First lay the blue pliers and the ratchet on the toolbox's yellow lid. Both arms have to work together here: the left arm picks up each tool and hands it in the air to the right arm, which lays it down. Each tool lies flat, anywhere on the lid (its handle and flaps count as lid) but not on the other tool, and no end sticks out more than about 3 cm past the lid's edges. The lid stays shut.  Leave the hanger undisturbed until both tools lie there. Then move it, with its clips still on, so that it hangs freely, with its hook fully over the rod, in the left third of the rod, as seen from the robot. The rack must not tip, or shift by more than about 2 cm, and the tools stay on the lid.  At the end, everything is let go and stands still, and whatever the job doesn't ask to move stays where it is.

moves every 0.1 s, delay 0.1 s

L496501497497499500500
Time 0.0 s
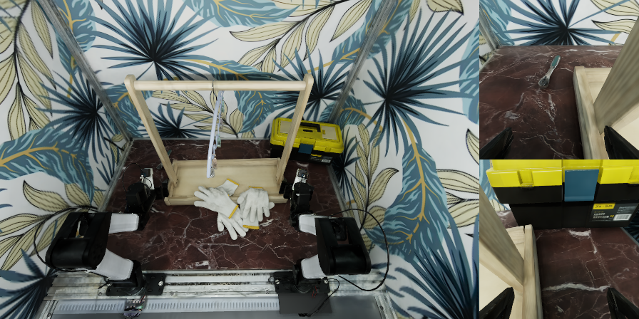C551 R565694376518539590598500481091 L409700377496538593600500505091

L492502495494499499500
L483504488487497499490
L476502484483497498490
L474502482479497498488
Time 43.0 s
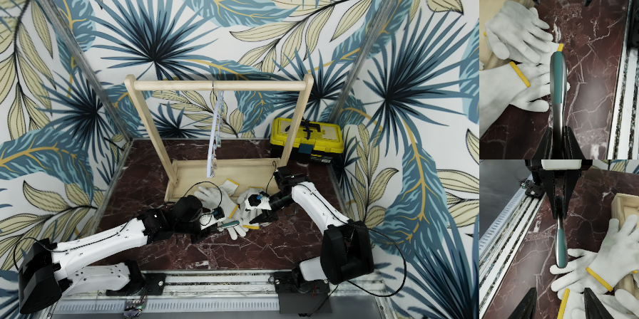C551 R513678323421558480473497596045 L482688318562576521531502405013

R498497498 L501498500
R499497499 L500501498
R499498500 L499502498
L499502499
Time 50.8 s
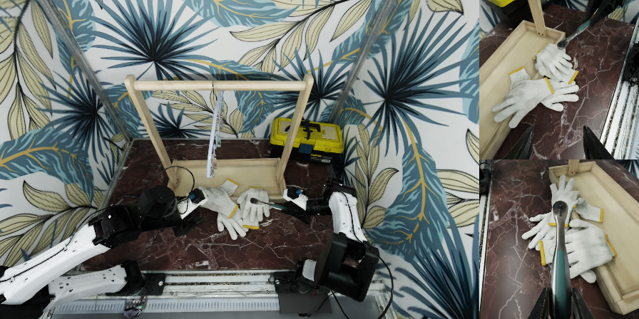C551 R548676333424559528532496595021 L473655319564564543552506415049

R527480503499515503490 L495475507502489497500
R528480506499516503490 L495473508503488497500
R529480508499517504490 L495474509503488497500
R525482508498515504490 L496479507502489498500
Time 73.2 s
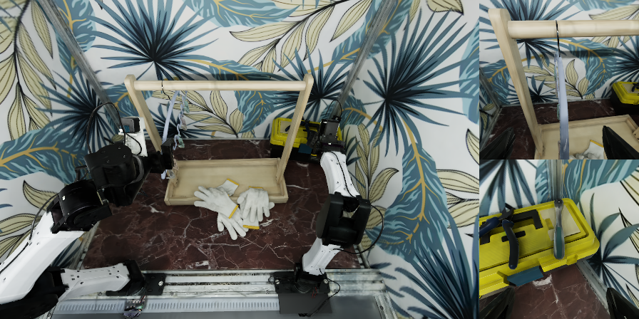C551 R595657405543558569587496450089 L445601349506518598600500494087

hold
hold
hold
hold
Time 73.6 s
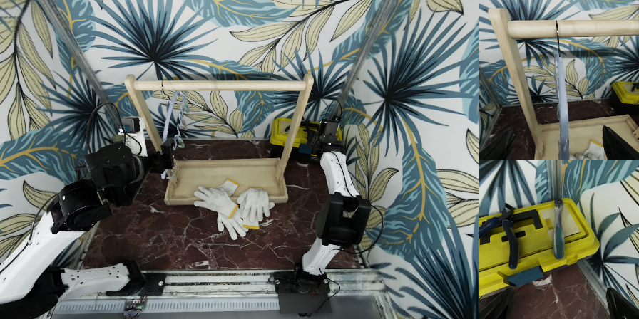C551 R595657405543558569587496450089 L445601349506518598600500494087

hold
hold
hold
hold
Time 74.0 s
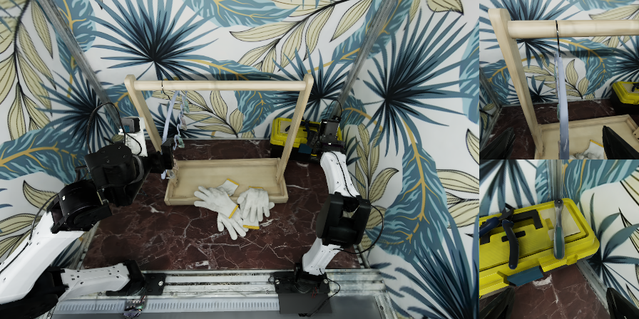C551 R595657405543558569587496450089 L445601349506518598600500494087

hold
hold
hold
hold
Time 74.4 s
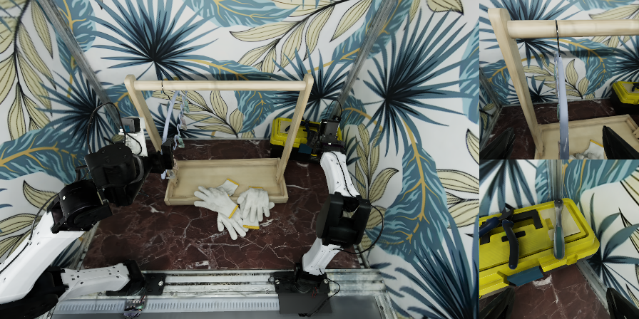C551 R595657405543558569587496450089 L445601349506518598600500494087

done
